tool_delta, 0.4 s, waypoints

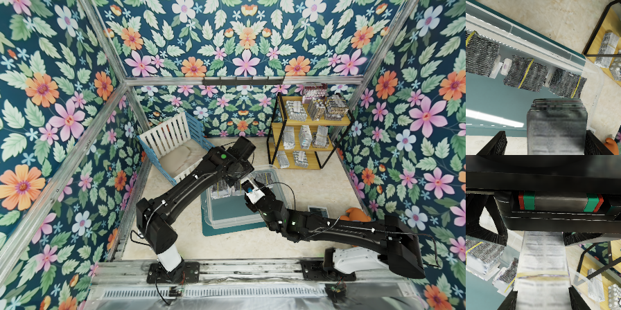R 72 654 382, -35 25 90, 79 -44 43, 41. L 30 646 430, 22 88 42, 80 -41 44, 69. Camera 885, 0 77 63, 100 0 0

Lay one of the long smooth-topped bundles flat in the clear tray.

R499499500500500500487 L498510517497501499461
